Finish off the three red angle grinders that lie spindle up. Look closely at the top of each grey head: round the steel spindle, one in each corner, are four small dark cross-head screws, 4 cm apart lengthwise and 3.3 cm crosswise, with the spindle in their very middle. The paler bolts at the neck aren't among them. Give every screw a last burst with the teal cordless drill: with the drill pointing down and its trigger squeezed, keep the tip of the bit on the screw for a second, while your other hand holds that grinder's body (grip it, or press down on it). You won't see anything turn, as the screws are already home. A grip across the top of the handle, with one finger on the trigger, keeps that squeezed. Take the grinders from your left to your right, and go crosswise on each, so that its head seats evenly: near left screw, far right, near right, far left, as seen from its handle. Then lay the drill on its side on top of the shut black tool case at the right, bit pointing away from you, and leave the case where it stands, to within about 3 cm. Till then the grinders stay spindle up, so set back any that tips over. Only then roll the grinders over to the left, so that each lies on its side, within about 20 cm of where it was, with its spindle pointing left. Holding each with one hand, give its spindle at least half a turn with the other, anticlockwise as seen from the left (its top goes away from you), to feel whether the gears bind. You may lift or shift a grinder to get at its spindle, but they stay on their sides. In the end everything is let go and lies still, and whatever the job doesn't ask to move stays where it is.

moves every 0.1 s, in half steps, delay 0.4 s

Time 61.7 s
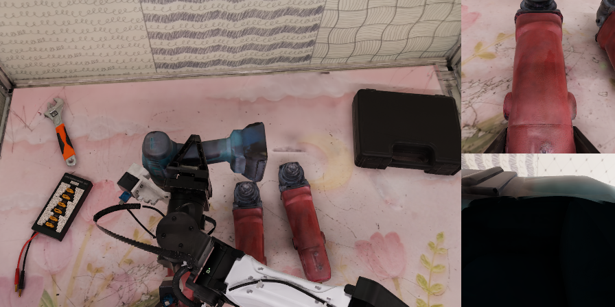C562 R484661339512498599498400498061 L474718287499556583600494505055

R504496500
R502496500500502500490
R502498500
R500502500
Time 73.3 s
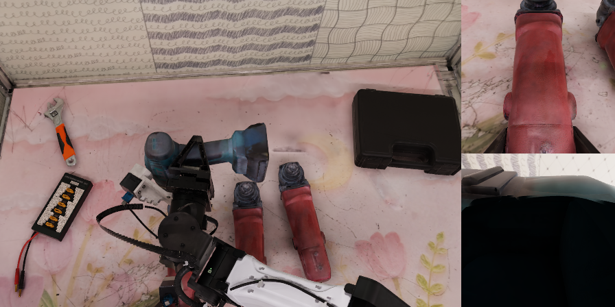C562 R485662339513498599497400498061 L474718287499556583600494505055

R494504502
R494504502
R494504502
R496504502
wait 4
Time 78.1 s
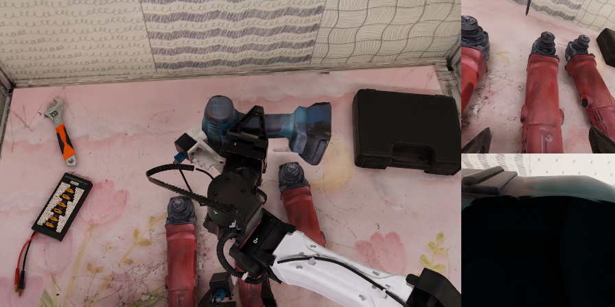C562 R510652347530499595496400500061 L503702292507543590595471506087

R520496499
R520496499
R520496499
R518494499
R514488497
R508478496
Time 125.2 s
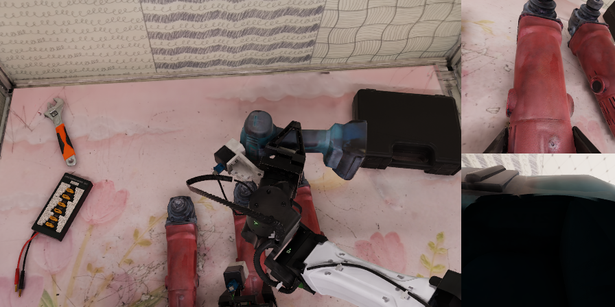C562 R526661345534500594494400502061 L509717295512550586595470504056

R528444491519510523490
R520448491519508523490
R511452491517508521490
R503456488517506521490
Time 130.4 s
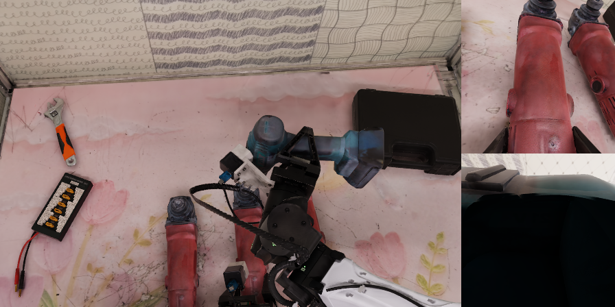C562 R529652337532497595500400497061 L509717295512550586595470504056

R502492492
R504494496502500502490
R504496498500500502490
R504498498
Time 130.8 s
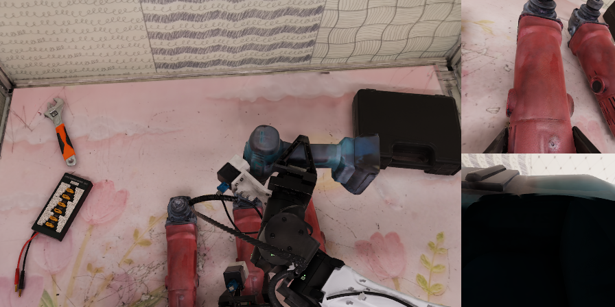C562 R527655335530498596498400498061 L509717295512550586595470504056

R506502500500502500490
R506506502
R506508502498502498490
R506510502
R504510502
R502512502
R502510502
R502510502
R502510502
R502510502
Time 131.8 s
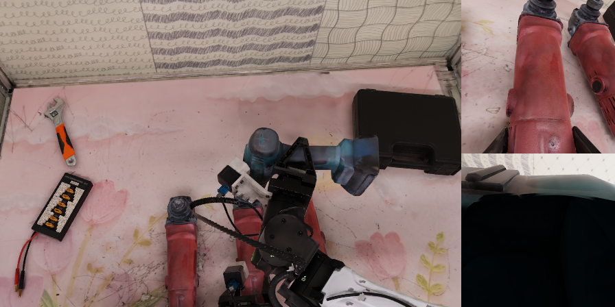C562 R527656335529498596497400499061 L509717295512550586595470504056

R502510502
R502508502
R504506502
R504502500
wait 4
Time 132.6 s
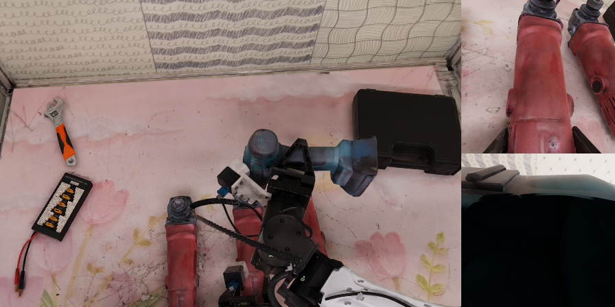C562 R527657335529499596495400500061 L509717295512550586595470504056

R500500502
R500502504500502500490
R500506506
R498508508
R498508508498502498490
R496506506
R496504506
R494504506
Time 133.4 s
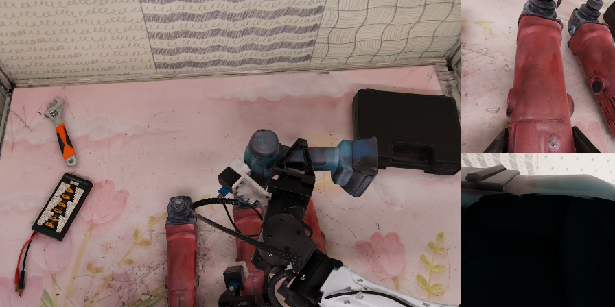C562 R528659335530499596495400501061 L509717295512550586595470504056

R494504506500502500490
R494502506
R494502506500502498490
R494506506
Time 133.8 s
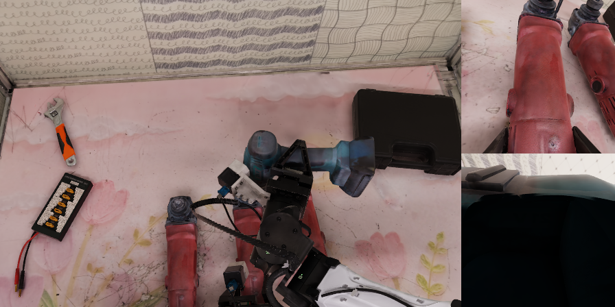C562 R527661336530500595493400502061 L509717295512550586595470504056

R494510504496500496490
R496514504494500494490
R496518504494500492490
R496520504494500492490
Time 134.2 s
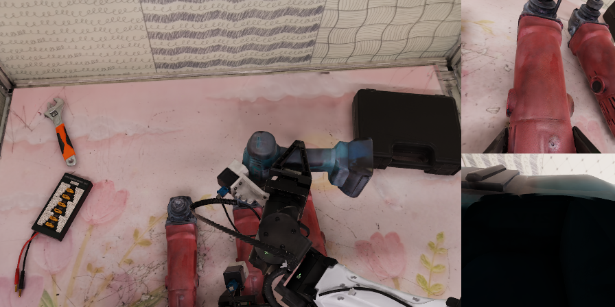C562 R527661336530500595494400501061 L509717295512550586595470504056

R496522504494500492490
R496524504492500492490
R496522504494500492490
R496520504494500492490
R496518504494500492490
R496516504494500492490
R496514504494500494490
R496510504496500494490
R496506504
R496502504498500496490
R494502504
R496502504
R496502504
R496502504
R496502504
R496502504
R496502504
R496502504
R496500504
R496502502
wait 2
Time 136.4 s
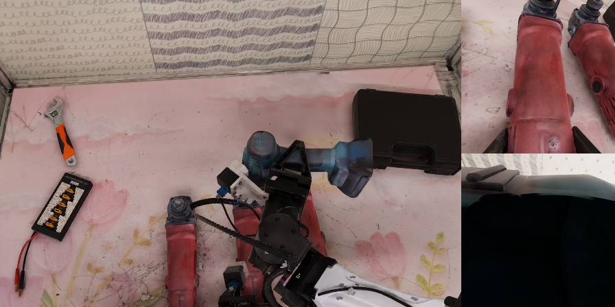C562 R527662336530499595494400501061 L509717295512550586595470504056

hold
hold
R506498500
R510492499500502502490
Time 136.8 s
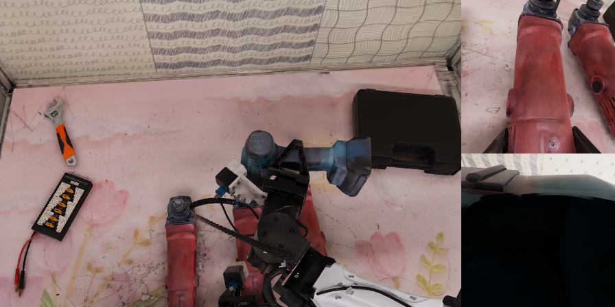C562 R526661337530499595493400501061 L509717295512550586595470504056

R510490497
R512486497502502504490
R512484497
R512482495
R514478495502502506490
R514474497504502506490
R522456491505502510490
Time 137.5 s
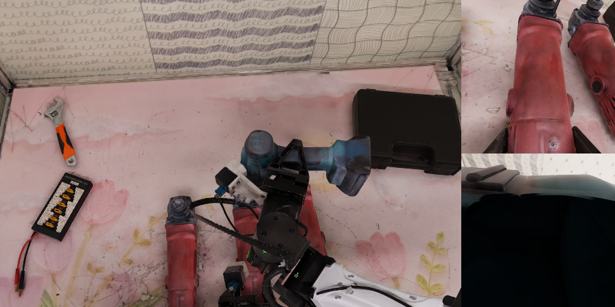C562 R526661337530499595493400502061 L509717295512550586595470504056

R531438486509502514490
R537424482513502517490
R543408476515502521490
R541404472517502523490
R538408470517502523490
R527426477515502519490
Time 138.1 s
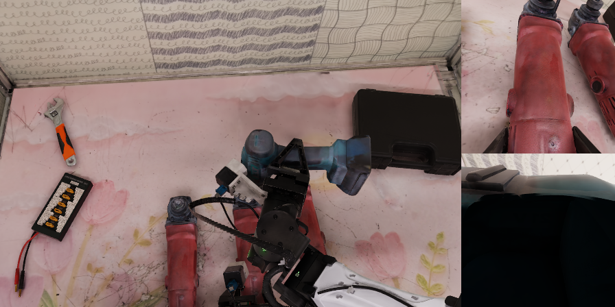C562 R527661337530500595493400502061 L509717295512550586595470504056

R519444485513502517490
R508454496511500515490
R500456504511502515490
R485460513511500515490
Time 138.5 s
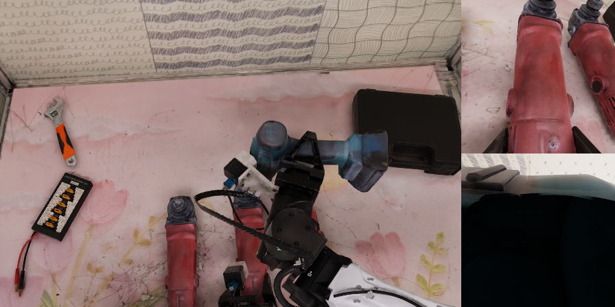C562 R530653336531498595498400498061 L509717295512550586595470504056

R471470521509500513490
R461488522508498508490
R455498520506496506490
R455500514506496506490
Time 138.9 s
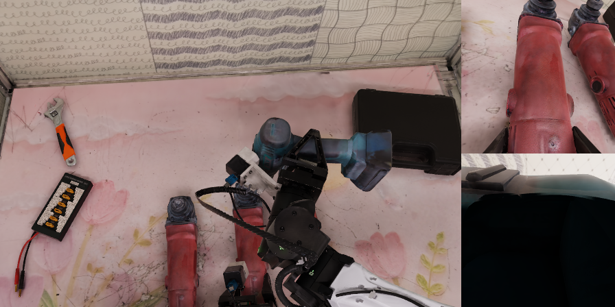C562 R531651336533497594499400497061 L509717295512550586595470504056

R458492506506494508490
R470480500507494510490
R474480497508494508490
R476482495506494508490
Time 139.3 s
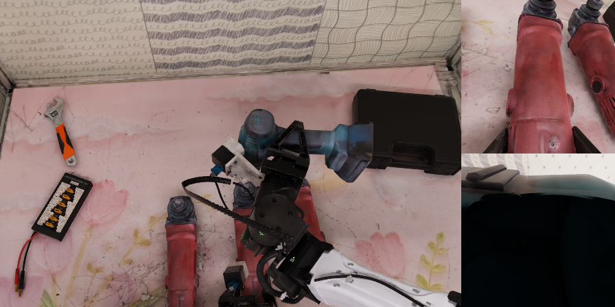C562 R525654342533498594498400498061 L509717295512550586595470504056

R476482493506494508490
R482482493506496508490
R488482491506496508490
R490478491506496508490
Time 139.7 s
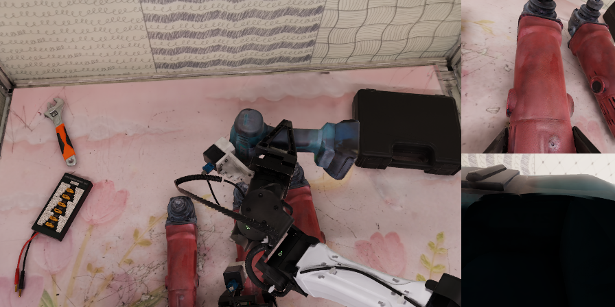C562 R521658344533498594497400499061 L509717295512550586595469504056

R494478492506498508490
R498480494506498508490
R498482494506498506490
R500484494506498506490
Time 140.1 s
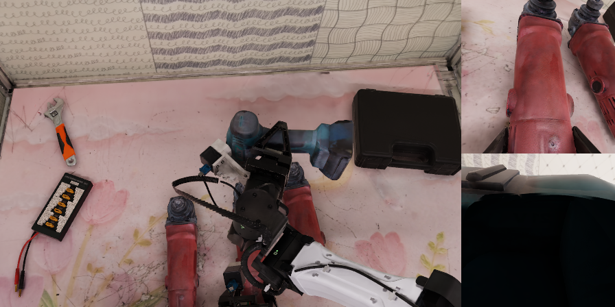C562 R520660345533499595495400500061 L509717295512550586595469504056

R498484492506498506490
R496482492506498506490
R496480492506498506490
R496480492506498506490
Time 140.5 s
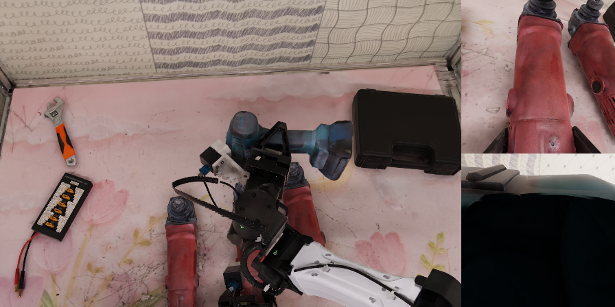C562 R520661345533499595495400500061 L509717295512550586595469504056

R498478492506498506490
R497478490506498506490
R498480492506498506490
R500480494506498506490
R500482494504498506490
R500486494
R500488494
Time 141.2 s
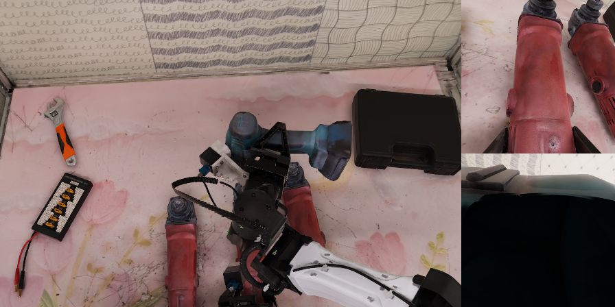C562 R520661345533499595495400500061 L509717295512550586595469504056

R500488494
R502488496
R502488496
R504488496
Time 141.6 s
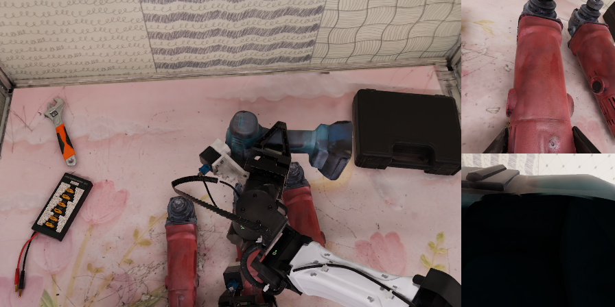C562 R520660345532498595496400499061 L509717295512550586595469504056

R504492498
hold
R500508500
R498512502
R498510502
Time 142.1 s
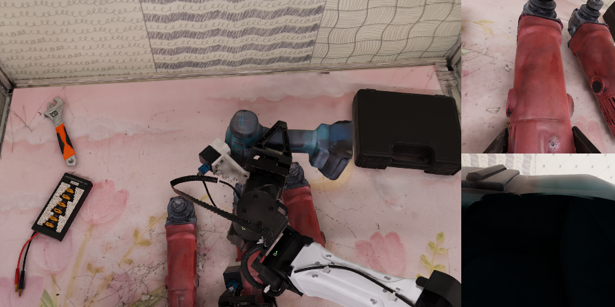C562 R520658344532498595499400498061 L509717295512550586595469504056

R498508502
R500506500
R500506500
R500506500
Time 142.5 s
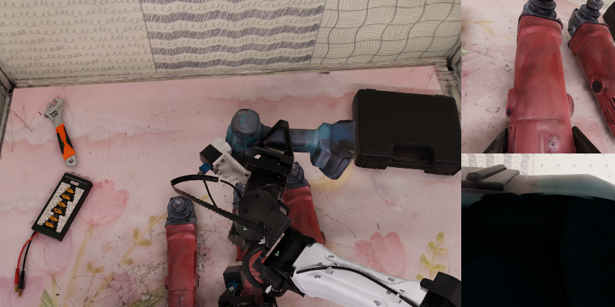C562 R520658344532498595499400498061 L509717295512550586595469504056

hold
hold
hold
R498504502
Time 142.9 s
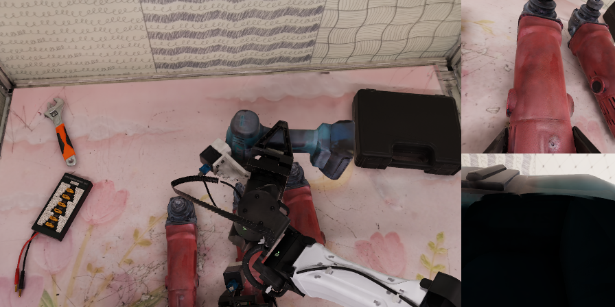C562 R520658344532498595498400499061 L509717295512550586595469504056

R498506504
R498510506
R498512506500502498490
R496516508
R496520508498502498490
R493522510
R493526510496502496490
R491528510496502496490
R491526510
R493526510496502496490
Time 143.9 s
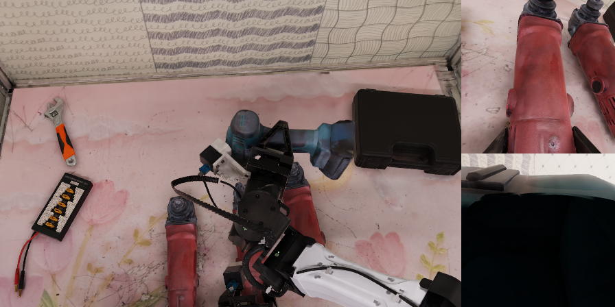C562 R520658344532498595498400498061 L509717295512550586595469504056

R493526510496502496490
R494528508496502494490
R496532508496502494490
R496534508496502494490
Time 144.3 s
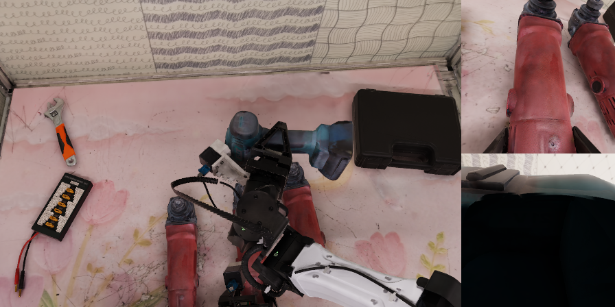C562 R520660344532498595498400499061 L509717295512550586595469504056

R498534508496502494490
R498532506496502494490
R500530506496502494490
R500526506496502494490
